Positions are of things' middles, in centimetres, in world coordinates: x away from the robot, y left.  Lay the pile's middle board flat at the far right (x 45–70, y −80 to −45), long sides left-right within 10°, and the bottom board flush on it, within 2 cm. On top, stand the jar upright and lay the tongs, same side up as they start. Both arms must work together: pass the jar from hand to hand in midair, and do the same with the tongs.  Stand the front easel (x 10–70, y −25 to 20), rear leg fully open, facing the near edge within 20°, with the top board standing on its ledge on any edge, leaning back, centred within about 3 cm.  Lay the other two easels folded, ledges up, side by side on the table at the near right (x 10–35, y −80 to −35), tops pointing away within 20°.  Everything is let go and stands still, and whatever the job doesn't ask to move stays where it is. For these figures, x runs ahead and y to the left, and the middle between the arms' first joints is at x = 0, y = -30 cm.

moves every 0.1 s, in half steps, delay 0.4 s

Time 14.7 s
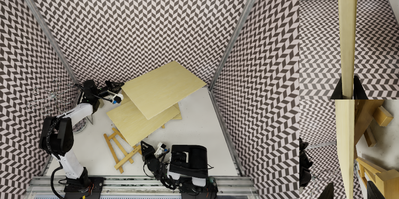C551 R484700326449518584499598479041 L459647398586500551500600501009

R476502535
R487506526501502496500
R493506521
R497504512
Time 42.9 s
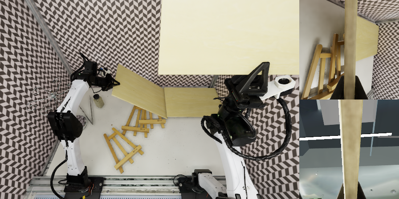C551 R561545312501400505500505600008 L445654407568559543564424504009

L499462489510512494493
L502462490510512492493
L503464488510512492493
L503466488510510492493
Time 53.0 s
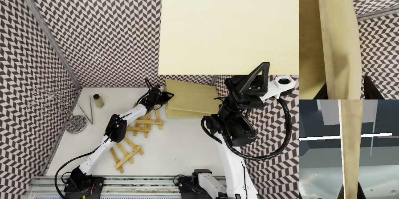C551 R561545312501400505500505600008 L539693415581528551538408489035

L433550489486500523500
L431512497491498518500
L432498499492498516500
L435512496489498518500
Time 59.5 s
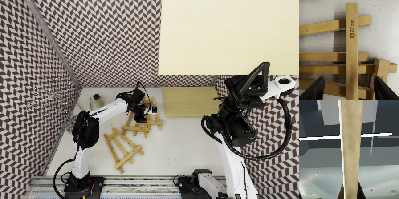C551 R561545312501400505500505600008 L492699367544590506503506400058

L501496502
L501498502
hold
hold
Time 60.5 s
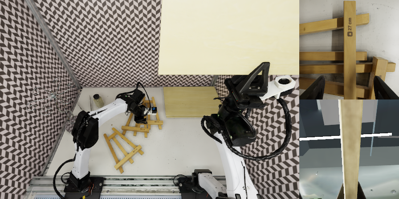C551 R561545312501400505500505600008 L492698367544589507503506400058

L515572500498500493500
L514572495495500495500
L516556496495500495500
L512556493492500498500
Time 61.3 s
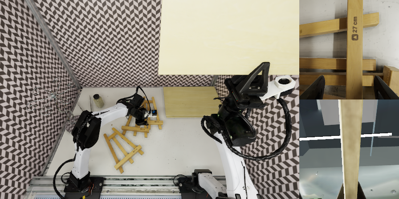C551 R561545312501400505500505600008 L494707369549587512504512401058

L506536491492502500460
L506536491490502499460
L504534491489500501461
L501526494493500502480
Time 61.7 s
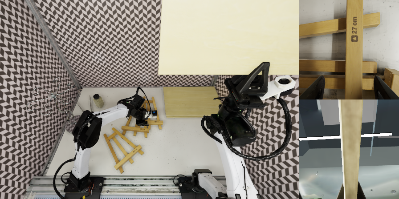C551 R561545312501400505500505600008 L494708369549586513504512401058

L500524494493500502481
L500524494493500502481
L500524494493500502490
L500524494493500502490
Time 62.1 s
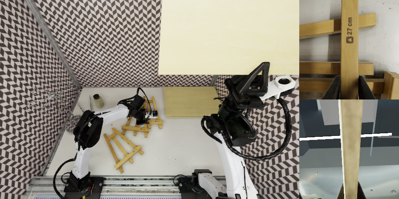C551 R561545312501400505500505600008 L495709369550586511504511401020

L498524493493500502490
L498524493493500502490
L498526493493500502490
L498524493493500502490
L498524493493500502490
L498524493493500502490
L498524493493502502514
L498524493493500502510
L498524493493500502509
L499508498
L500488500
L502486500
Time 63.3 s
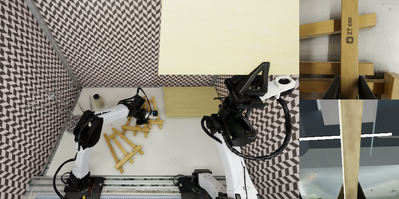C551 R561545312501400505500505600008 L495711369550586510504509400031

L503486505502500500500
L506488510501500502500
L505488512501500502470
L505488512504500501470
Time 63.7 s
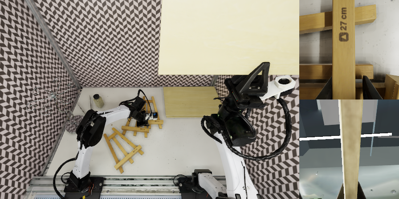C551 R561545312501400505500505600008 L495714368548587508504507400030

L502496507501500502481
L502496507502500500481
L502496507504500501481
L504496507
L502496507
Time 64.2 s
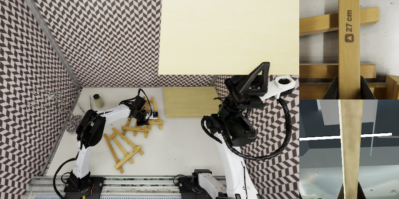C551 R561545312501400505500505600008 L495713368548587508504507400020

L502496507
L502496507
L502496507
L502496507
L502496507
L502496507
L502498507
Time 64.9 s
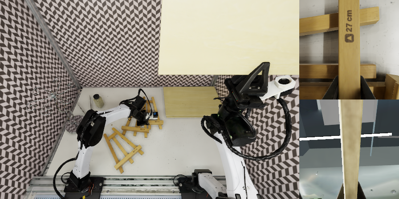C551 R561545312501400505500505600008 L495713368548588508504507400020

L500498506
L501496504
L501498504
L501498504
L501498504
L501498504
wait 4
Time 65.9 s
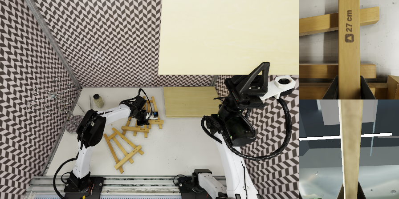C551 R561545312501400505500505600008 L495713369547588509504508400020

L499492498498500501490
L495488495495500503490
L501458511505502497490
L508434525515502491490
L505416520523500489490
L499400512528500487490
L510402501528498487490
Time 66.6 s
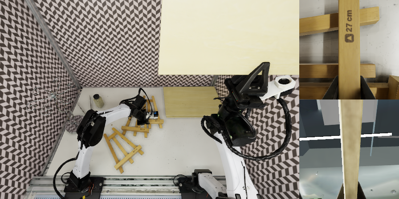C551 R561545312501400505500505600008 L496711370548587510504509400020

L524408494524498488490
L565436496517498490490
L594464495510498492490
L617474493508496492490
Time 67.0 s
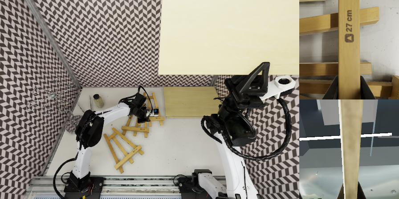C551 R561545312501400505500505600008 L496704372550585517505516401020

L621490486506494493490
L611506452500492498490
L604508425500492500490
L601506406500492500490
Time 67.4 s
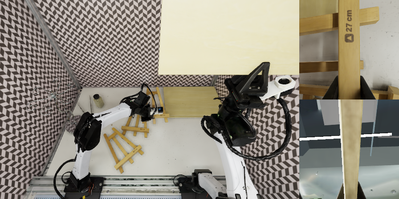C551 R561545312501400505500505600008 L510696372555581523504525403020

L603502398500494500490
L602504400500492500490
L599506404500492500490
L589512403499490506490
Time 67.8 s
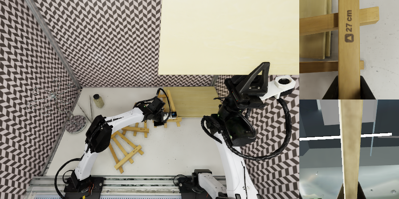C551 R561545312501400505500505600008 L528699359554581522503524403020

L581518401498490508490
L588516399497494505490
L593512394495496503490
L594512408491498494490
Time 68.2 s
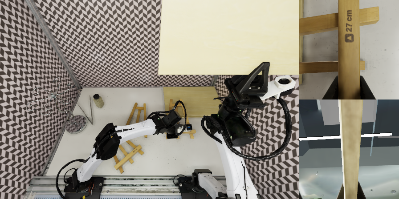C551 R561545312501400505500505600008 L546700340555581521501524403020

L584512420487498486490
L541540446481496495490
L508560467477496502490
L489566487477496509490
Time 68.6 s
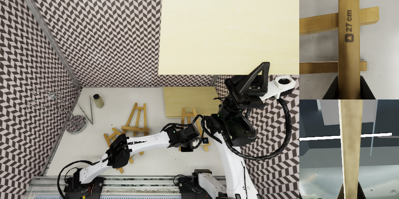C551 R561545312501400505500505600008 L566701322558580518498523403020

L486562497480496507490
L489552503484496506490
L490544508486496505490
L494532509491496504490
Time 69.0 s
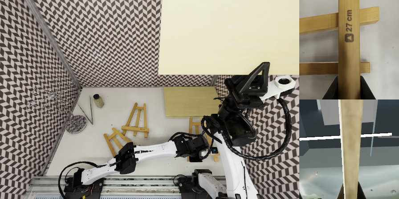C551 R561545312501400505500505600008 L571708313559580511498514401020

L494526509493498502490
L494520507
L496514507
L496512507498498501539
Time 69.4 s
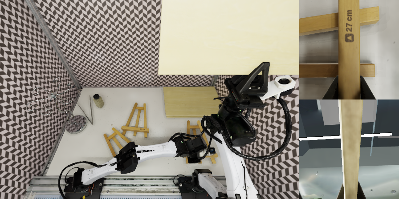C551 R561545312501400505500505600008 L570713312557582506499508400020

L496512509498498501539
L494512509498498501531
L490516506
L488516505
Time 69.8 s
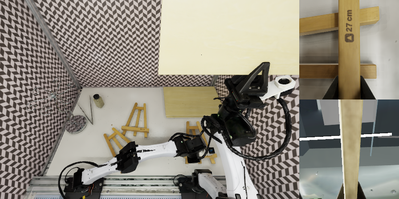C551 R561545312501400505500505600008 L570714312557582506500507400027

L487516501497500505500
L490510498
L493508496
L497498497
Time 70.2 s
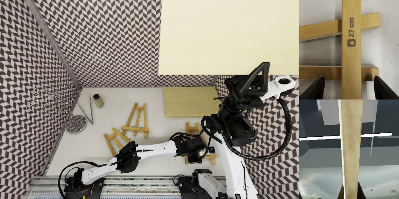C551 R561545312501400505500505600008 L570714314558581506500507400058

L499494498
L498496500
L500496500
L500494500
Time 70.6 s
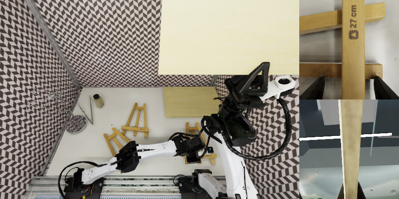C551 R561545312501400505500505600008 L569716314557582505500506400058

L500494500
L500494500
L500494500
L500494500
L502494500
L502494500
L502494500
L502492500
L504492501
L504492501
L504492501
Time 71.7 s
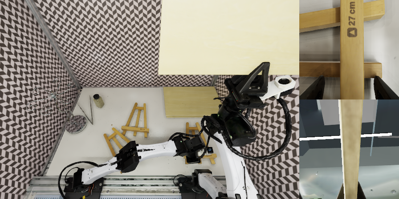C551 R561545312501400505500505600008 L569716313556583505500506400058

L502494500
hold
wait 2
L496490499
L492480500500502498500
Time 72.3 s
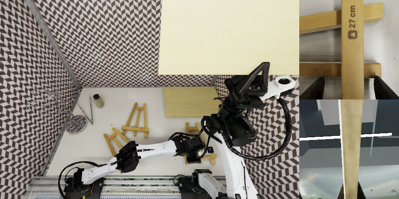C551 R561545312501400505500505600008 L569715313556582505500506400058

L470460494496506499500
L453440492492508498500
L425420503488512497500
L407408515485516496500
L383426538487518501500
L365450552490522506500
L349488556497524514500
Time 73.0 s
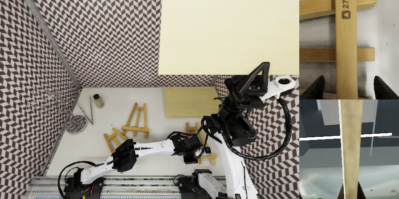C551 R561545312501400505500505600008 L561711312553585500498501400058

L346514553501528519500
L347522548504528517500
L350520544505528514500
L348512544504524509500
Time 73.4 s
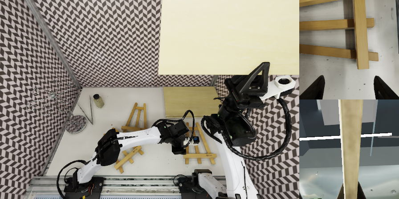C551 R561545312501400505500505600008 L541698322553584494493497400058

L348502546505522505500
L350500546506518501500
L351502542504518501500
L353508543504514501500
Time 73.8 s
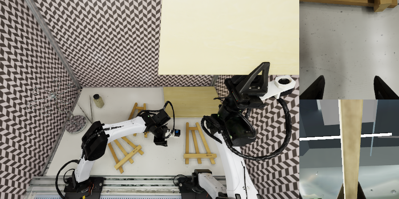C551 R561545312501400505500505600008 L517700333546589492486498401058

L357512544504512501500
L364516539502506500500
L373514536500502500500
L395512523498500500500
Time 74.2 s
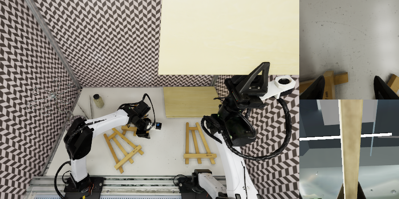C551 R561545312501400505500505600008 L492698345546589495484503401058

L414512513496500499500
L443510498494502499500
L464510489492502498500
L482510481492504498500
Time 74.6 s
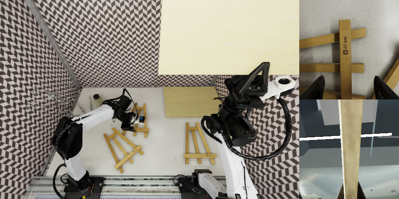C551 R561545312501400505500505600008 L470699356545589502489507401058

L492510475492504498500
L496510476490504498500
L498508477490504498500
L499508481492504498500
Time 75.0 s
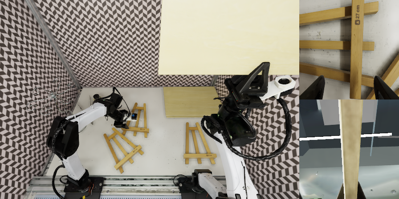C551 R561545312501400505500505600008 L462699359545589504491509401058

L499508481492504498500
L499508481492502500500
L498506485492502500500
L498504491
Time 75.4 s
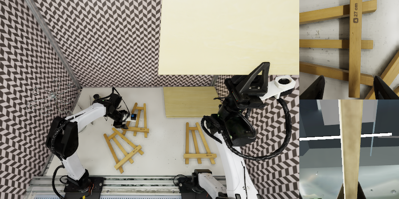C551 R561545312501400505500505600008 L462699358546589503490509401058

L499502496
hold
hold
hold
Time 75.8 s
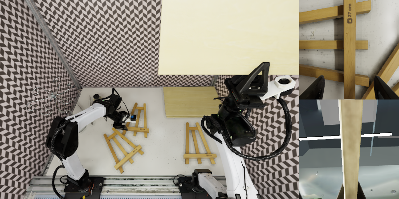C551 R561545312501400505500505600008 L462700356546589500489506401058

hold
hold
hold
hold
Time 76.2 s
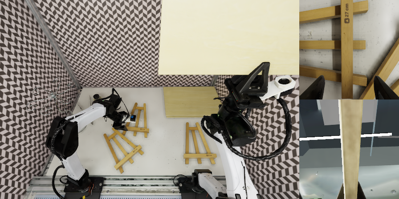C551 R561545312501400505500505600008 L462700356546589499489505401058

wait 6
L505508512504498499500
L510514519507498498500
L514530518507498498500
L517548515
L515562504500498502500
L513568497
L515562491495498505500
L513554491497500505500
L508542492
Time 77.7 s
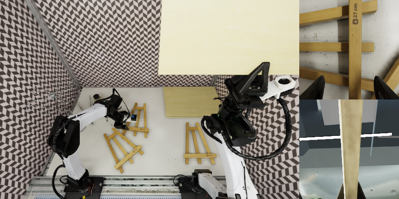C551 R561545312501400505500505600008 L463704359547588502489508401058

L504534491497498503500
L500524492
L500520492
L500516492
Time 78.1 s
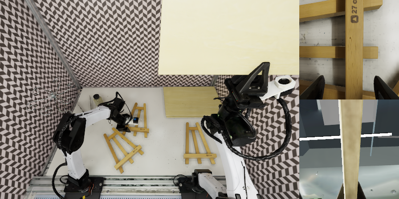C551 R561545312501400505500505600008 L465712358547588499489505401058

L501516490
L499516489497500505460
L499516489497500505460
L499514489499500506460
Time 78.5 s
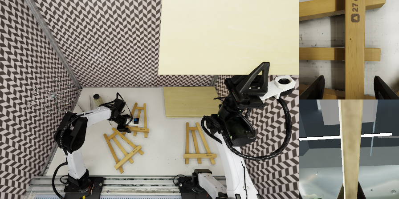C551 R561545312501400505500505600008 L465713358547588500489505401058

L498512493499498504481
L498512493499498504482
L498512493499500504482
L498512493
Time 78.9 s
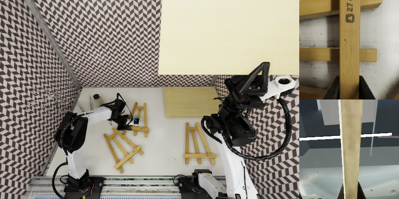C551 R561545312501400505500505600008 L466713358547588499489505401020

L498510493
L498512493
L498512493
L498510493
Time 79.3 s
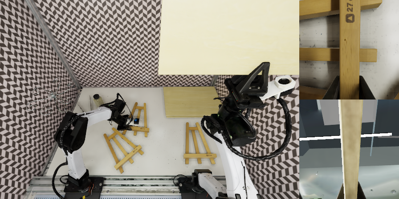C551 R561545312501400505500505600008 L466713358547588499489505401020

L498512493
L498512493
L496510493
L493506488497500505490
L490500483492500508490
L493478494499500506490
L496454507505500503490
L497428512516498502490
L498402516526498496490
L506382518535494492490
L513368522541492486490
L534388511536490487490
L553410503530490487490
L581438490523492489490
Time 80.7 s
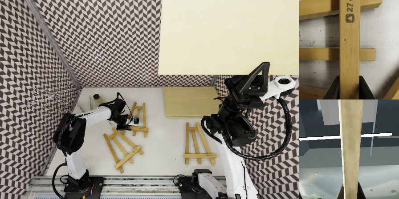C551 R561545312501400505500505600008 L464708358544590503491508401020

L598452482519492490490
L607456478518490488490
L610456483518490488490
L609458487516488486490
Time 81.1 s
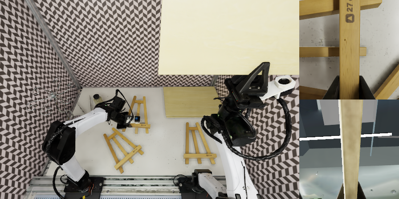C551 R561545312501400505500505600008 L471698355545589513493518402020

L610460489516486487490
L618458497517486484490
L628448502520484480490
L614446490521482476490
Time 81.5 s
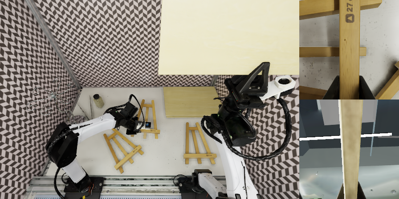C551 R561545312501400505500505600008 L486699345544589514492519402020

L600448474519480476490
L572460438512484476490
L550476410508488477490
L530496407499494479490
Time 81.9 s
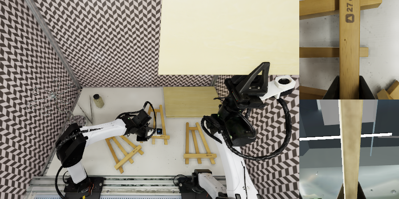C551 R561545312501400505500505600008 L501701337542589516495519402020

L527492420495496478490
L532488465494494476490
L534490490492492475490
L531492508491494477490
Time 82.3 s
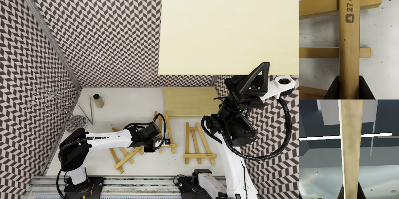C551 R561545312501400505500505600008 L506707318541590514496517402020

L527498509490496481490
L525498517493498486490
L520498520497498489490
L516496519500498492490
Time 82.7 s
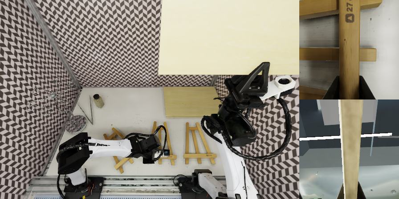C551 R561545312501400505500505600008 L506712311542590509498510401020

L514496518502498492490
L512496518501498494490
L510496517501498494490
L510496517501500494540
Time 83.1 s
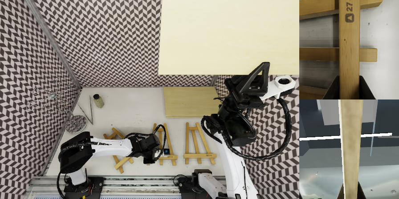C551 R561545312501400505500505600008 L508713311545589505500506400020

L510496517501500494540
L511496515501500494531
L510488511501500494500
L511484505501502494500
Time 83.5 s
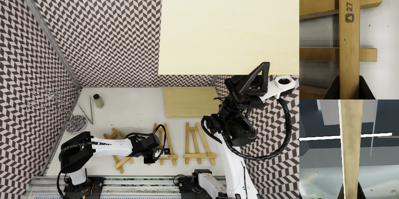C551 R561545312501400505500505600008 L508713311546589505500506400027

L510486502
L507486504
L507488504
L505488503
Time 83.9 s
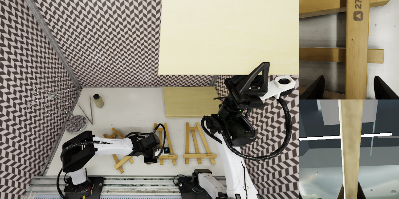C551 R561545312501400505500505600008 L508715313546589505501505400058

L503490503
L502494500
L502494500
L500496500
